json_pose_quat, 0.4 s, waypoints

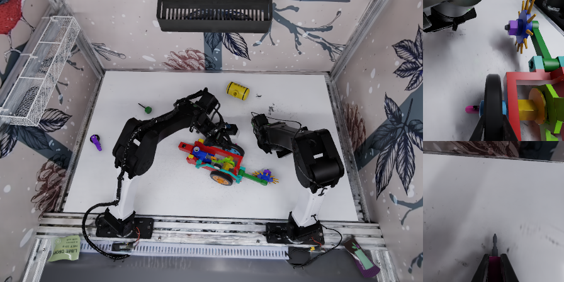R 338 -331 35, 25 -76 -60, -96 -25 -9, 14. L 305 -67 77, -30 -73 -62, -93 37 2, 16. Camera -100 -22 908, 45 3 -89, 4 -100 -1
{"right": {"position": [0.338, -0.331, 0.035], "rotation": [0.243, 0.696, -0.560, 0.378], "gripper": 0.014}, "left": {"position": [0.305, -0.067, 0.077], "rotation": [0.368, 0.510, -0.740, 0.237], "gripper": 0.016}}

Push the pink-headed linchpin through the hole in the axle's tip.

{"right": {"position": [0.329, -0.285, 0.063], "rotation": [0.085, 0.844, -0.466, 0.252], "gripper": 0.000}, "left": {"position": [0.307, -0.067, 0.077], "rotation": [0.365, 0.510, -0.741, 0.239], "gripper": 0.000}}
